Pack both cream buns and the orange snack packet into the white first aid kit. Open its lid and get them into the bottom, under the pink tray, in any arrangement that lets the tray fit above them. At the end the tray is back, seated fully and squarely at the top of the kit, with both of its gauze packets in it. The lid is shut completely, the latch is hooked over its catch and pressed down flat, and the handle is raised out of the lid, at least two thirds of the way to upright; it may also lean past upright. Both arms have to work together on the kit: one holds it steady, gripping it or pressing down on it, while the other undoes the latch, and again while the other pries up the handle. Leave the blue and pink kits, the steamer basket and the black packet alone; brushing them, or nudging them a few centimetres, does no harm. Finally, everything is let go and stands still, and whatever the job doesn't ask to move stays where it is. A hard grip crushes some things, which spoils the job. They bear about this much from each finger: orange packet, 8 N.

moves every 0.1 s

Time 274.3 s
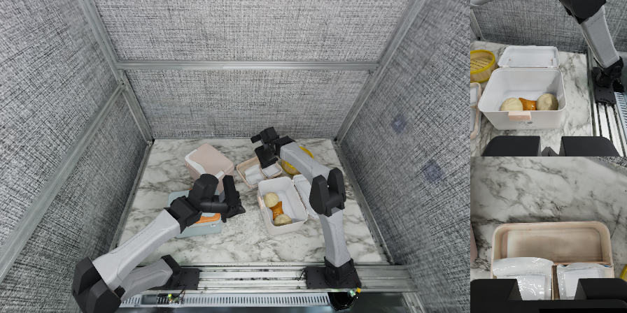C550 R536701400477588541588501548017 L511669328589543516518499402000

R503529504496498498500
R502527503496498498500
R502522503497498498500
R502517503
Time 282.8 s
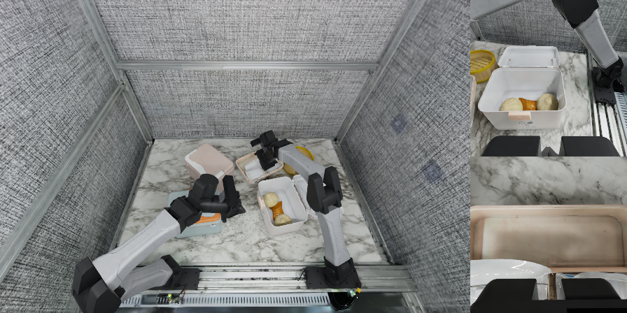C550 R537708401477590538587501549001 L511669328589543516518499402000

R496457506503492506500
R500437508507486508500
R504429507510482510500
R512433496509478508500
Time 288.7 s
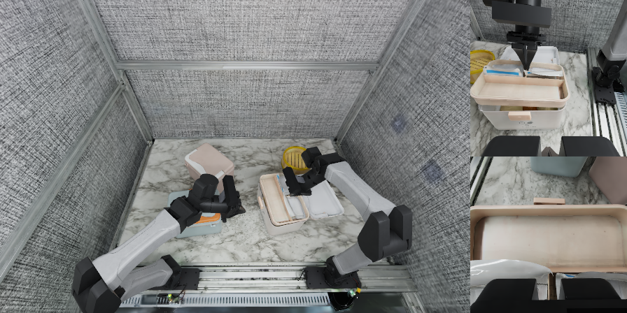C550 R559687352445583496479491597001 L511669328589543516518499402000

R506501499
R503501499
R502501499
hold
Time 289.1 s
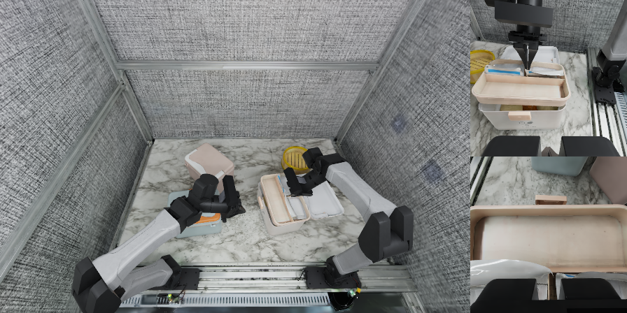C550 R560687352445583496479491597001 L511669328589543516518499402000

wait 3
R501503500498500498500
R499506501496500496500
R499506502497500496500
R499509503496500494500
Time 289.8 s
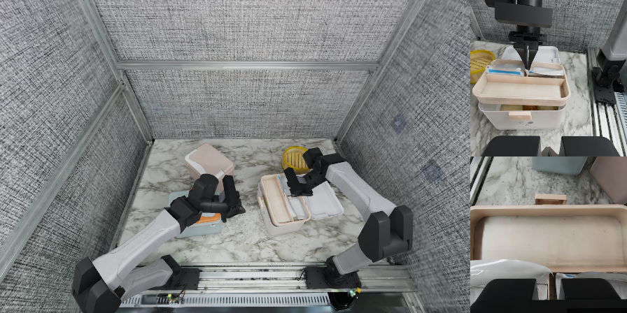C550 R560688352445584495479492597001 L511669328589543516518499402000

R499510504495500492500
R499509505495500493500
R499509506496501493500
R498509508497501493500
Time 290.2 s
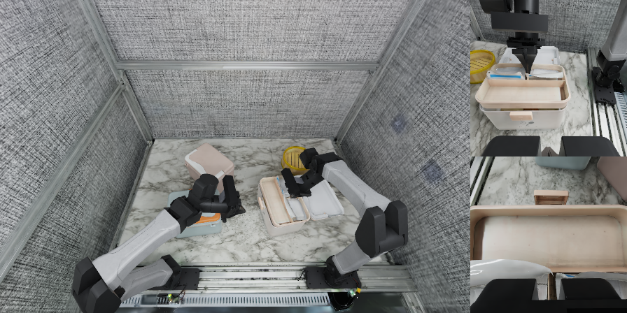C550 R560690352448585491478497597001 L511669328589543516518499402000

R498509508497501493500
R497510509497501493500
R497509510498501494500
R496508510498501494500
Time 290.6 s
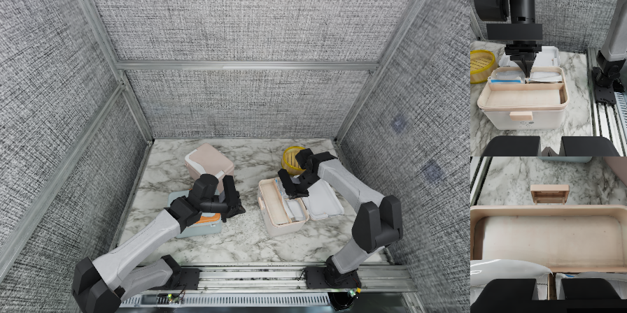C550 R559693352452587488478501597001 L511669328589543516518499402000

R497506509499501495500
R497504508499501496500
R498504507499500497500
R498503507500500497500
R498504507500500497500
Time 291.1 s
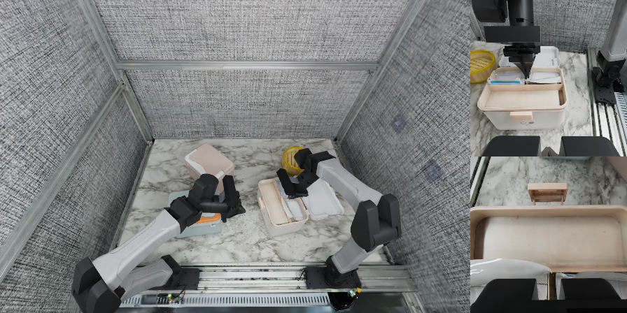C550 R559693352453587487478502597001 L511669328589543516518499402000

R498504507500501497500
R498503506
R499502505
R499501504
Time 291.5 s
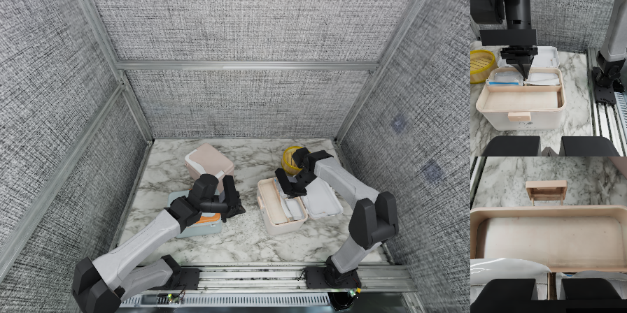C550 R559694353455588487478503598001 L511669328589543516518499402000

R500501503
R500501502
hold
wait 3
R500500500499500500514
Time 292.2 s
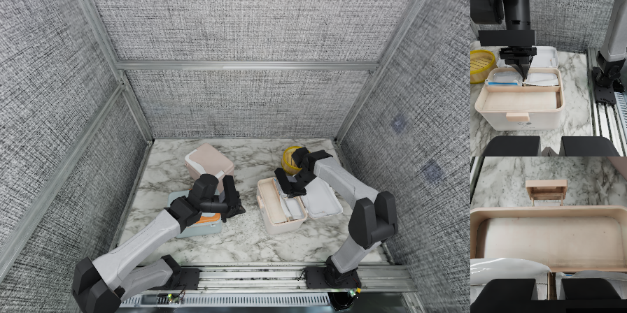C550 R559694354455588487479503598002 L511669328589543516518499402000

R500500499499500500514
R500499499499500500513
R500497498
R499490500
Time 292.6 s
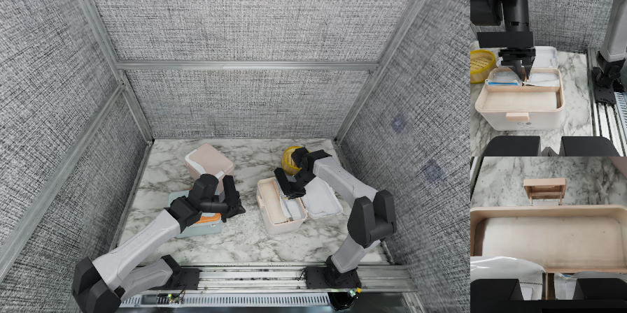C550 R558694354455588487479503598015 L511669328589543516518499402000

R498482502
R499470501
R499462499
R503464500501507503500
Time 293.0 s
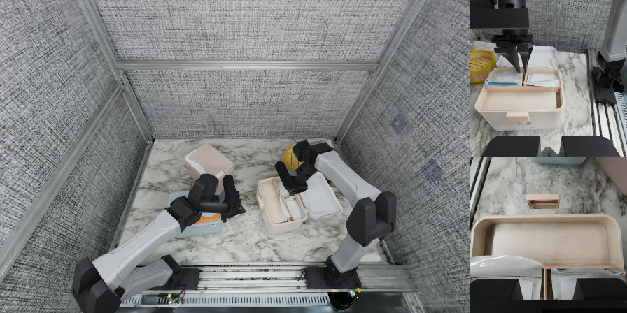C550 R558685356455588488479503598015 L511669328589543516518499402000

R505470502503514506500
R511478500502520508500
R514477501503523510500
R518483498502525511500
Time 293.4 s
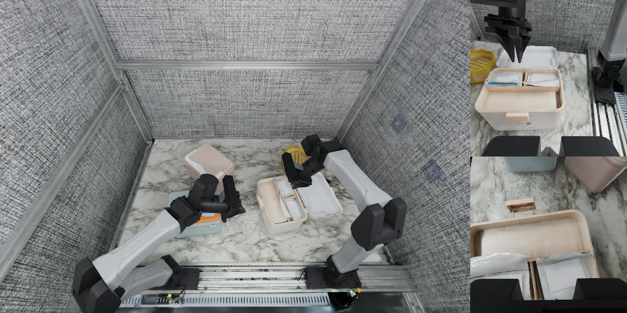C550 R561679360449586503497495600015 L511669328589543516518499402000

R519491496499524511500
R522497496498524511505
R523499498499524511505
R524500498500524511505
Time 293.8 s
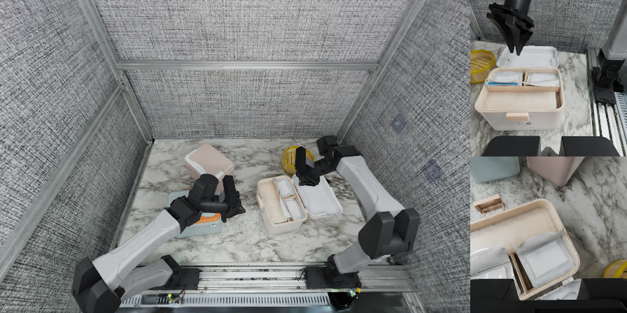C550 R570678364445581521524491597020 L511669328589543516518499402000

R525500498500524512500
R526501498499524512500
R526503498499523512500
R526503499500523512506
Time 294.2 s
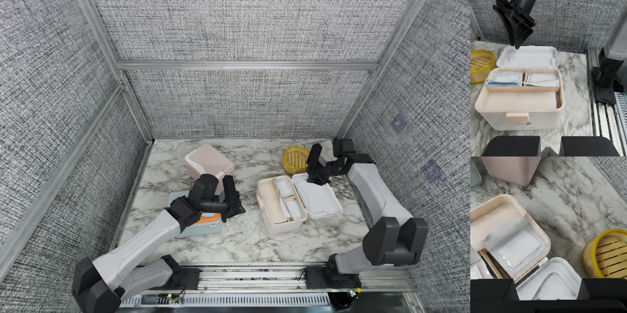C550 R580679369446575539549490587021 L511669328589543516518499402000

R526503498500523512506
R526502498501523513500
R526502498501523513500
R525503497500522513500
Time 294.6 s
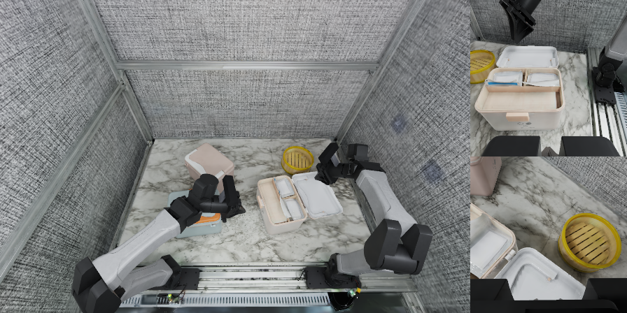C550 R591680374453568557570490571025 L511669328589543516518499402000

R523503497500522514500
R521505497501522514505
R520506496501522514505
R517508493500522515500
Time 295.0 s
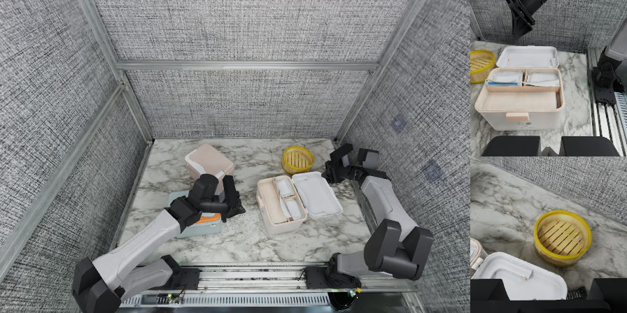C550 R600681378462559571585494552029 L511669328589543516518499402000

R516510493500523515500
R512514491500524515500
R509518490499524514500
R504524487497518512500
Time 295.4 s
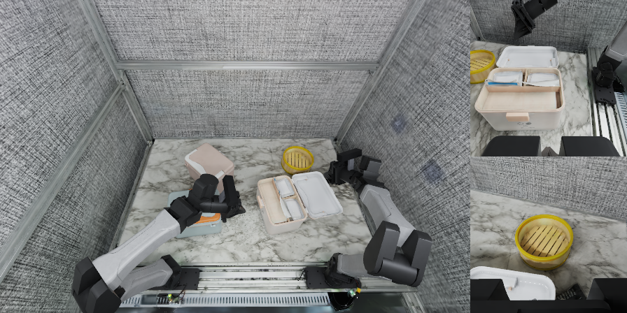C550 R605685379472551581595502532029 L511669328589543516518499402000

R502527487496512508500
R501526487496508505500
R500522488497505504500
R499519489497503503500
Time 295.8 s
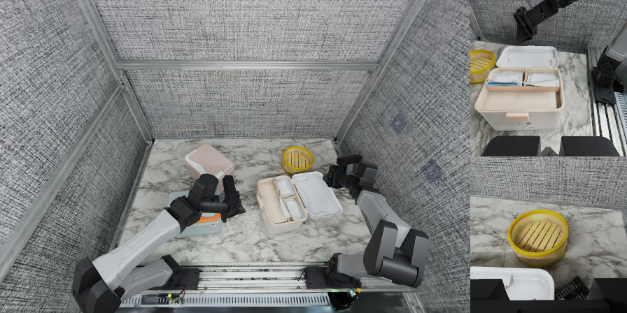C550 R605690378476550583597506525029 L511669328589543516518499402000

R498518489497502502500
R499518490497502502500
R498520490496501502500
R498520490496501502500
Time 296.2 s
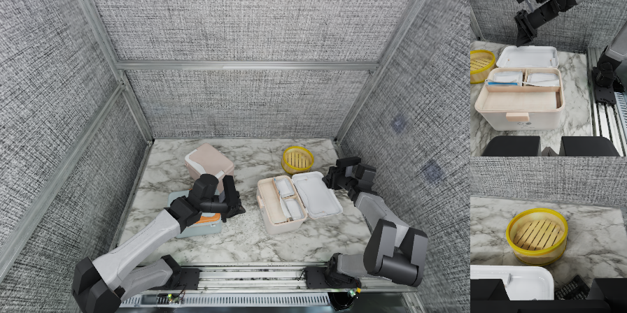C550 R605692378476550583597507524029 L511669328589543516518499402000

R498521490496501502500
R498519489496501502500
R498516489496501502500
R498513490496501502500
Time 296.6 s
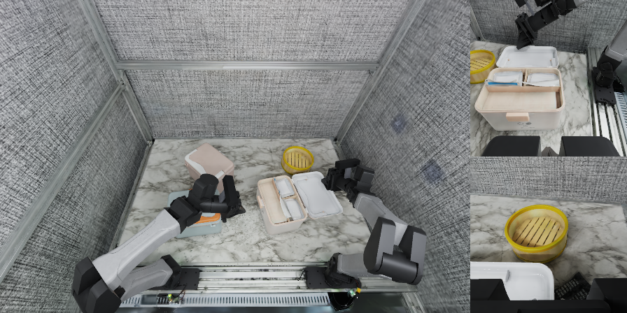C550 R605695378477550583597507523029 L511669328589543516518499402000

R499512491497501501500
R499512491497501501500
R499512490496500501500
R499509492497500501500
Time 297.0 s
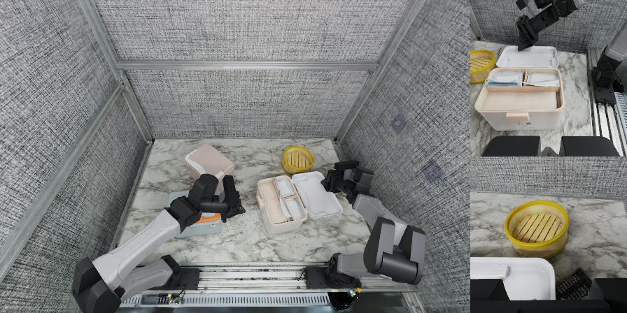C550 R605697377477551582597508523029 L511669328589543516518499402000

R499504495
R499502497
hold
hold
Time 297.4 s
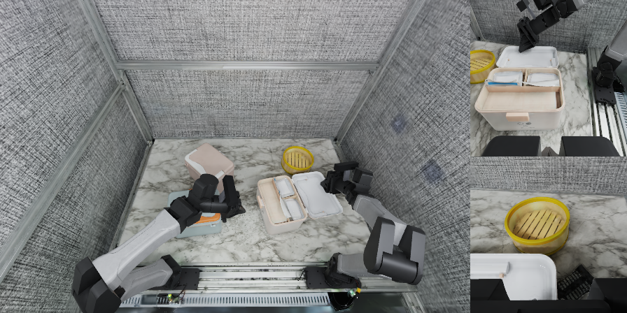C550 R604698376476552582597509522029 L511669328589543516518499402000

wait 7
R500499500500500500495
R500499500500500500495
R500499500500500500490
R500499500500500500490
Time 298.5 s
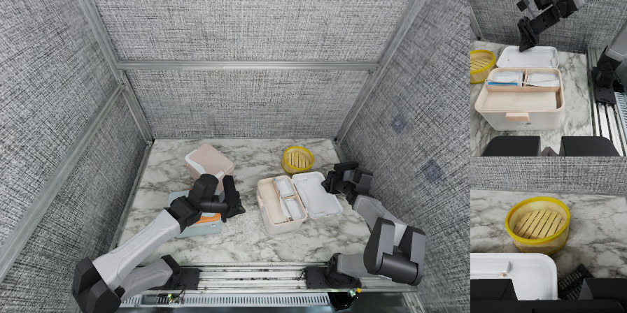C550 R605698376477553582597509522015 L511669328589543516518499402000

R500499501500500500495
R499499501501499500495
R499499501501499500494
R499499501501499500495
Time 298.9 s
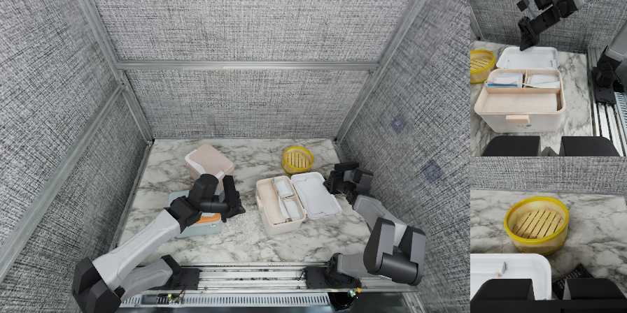C550 R605698375477553582597509522004 L511669328589543516518499402000

hold
hold
hold
R500490501502499494505
R501480501503499487500
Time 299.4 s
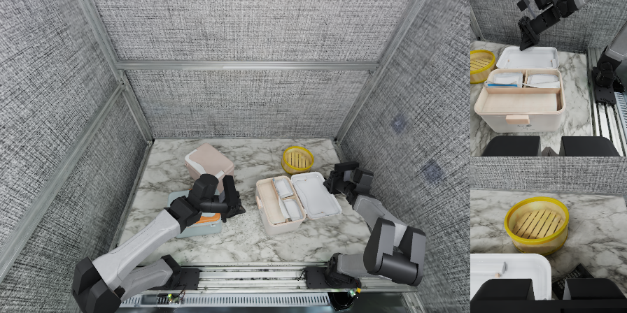C550 R605697375477553582597507522004 L511669328589543516518499402000

R503469502505500480500
R503462505507500474500
R505457508509500471500
R506455508509501470500
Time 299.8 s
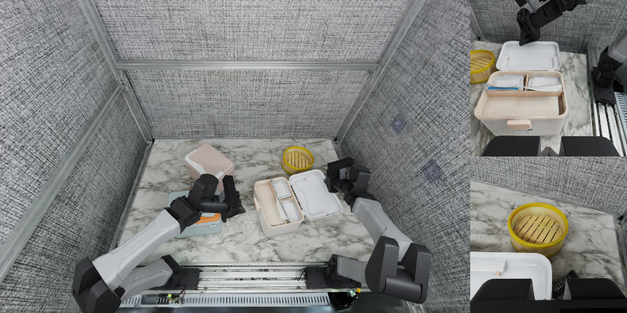C550 R603689374486553584596486525004 L511669328589543516518499402000

R505455506508502470500
R504455505508503469500
R502455504509503469500
R500456502509503469500
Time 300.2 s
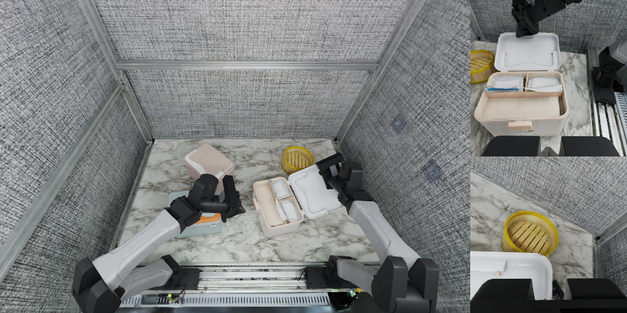C550 R599678375498549587587459525004 L511669328589543516518499402000

R498456501509504469500
R496456499508504469500
R494457498508505470500
R492459497508505470500
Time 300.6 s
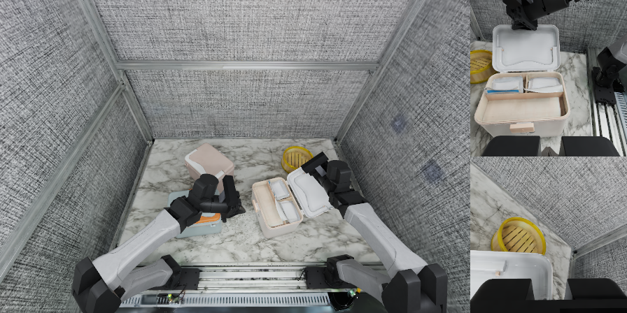C550 R593669374508541591572434523005 L511669328589543516518499402000

R490461495509506470500
R489463495508506470500
R488466493508506470500
R488469493508507470500
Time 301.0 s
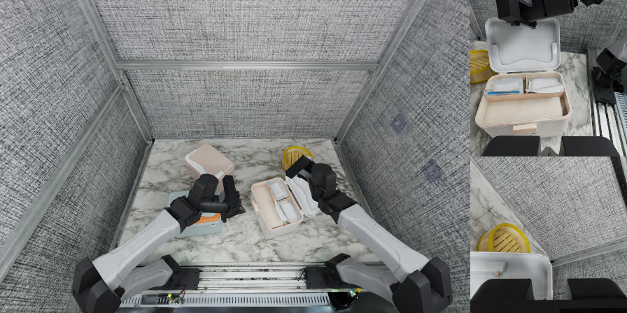C550 R584659373514528595551416518005 L511669328589543516518499402000

R487473492507508470500
R488479490506510469500
R498487491503510476500
R500490490502511477500
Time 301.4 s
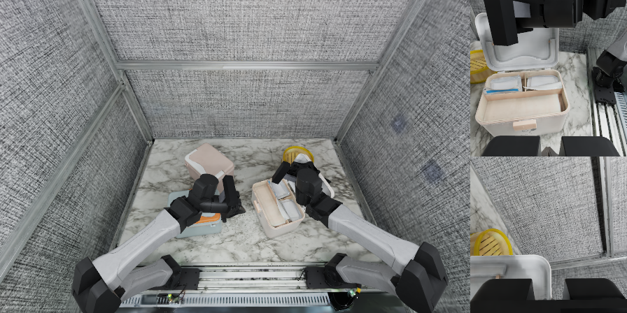C550 R576653372518516597529405510004 L511669328589543516518499402000

R498491490503510479500
R494492491502509479500
R499495492500508483500
R500496493500508485500
